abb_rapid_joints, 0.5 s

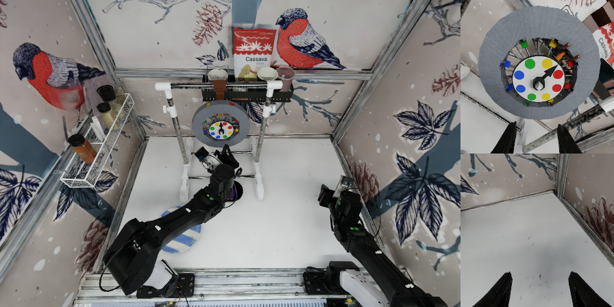R joints -1 52 20 9 13 9, 316 -348 155, 89 -24 -39, -28 -96 -7, 58. L joints -42 85 54 29 -44 -46, 401 101 307, 100 4 -3, 4 -70 71, 39. Camera -93 87 894, 63 -2 -77, -1 -100 1
T_ROB_R: MoveAbsJ [-0.6,52.4,19.8,9.4,13.1,8.8], vmax, fine, tool0;
T_ROB_R: g_MoveTo 58.4;
T_ROB_L: MoveAbsJ [-42.3,84.7,54.0,28.8,-43.8,-46.4], vmax, fine, tool0;
T_ROB_L: g_MoveTo 38.9;

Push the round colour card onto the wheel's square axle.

T_ROB_R: g_MoveTo 59.6;
T_ROB_L: MoveAbsJ [-42.7,83.7,53.5,29.6,-44.8,-46.3], vmax, fine, tool0;
T_ROB_L: g_MoveTo 38.6;
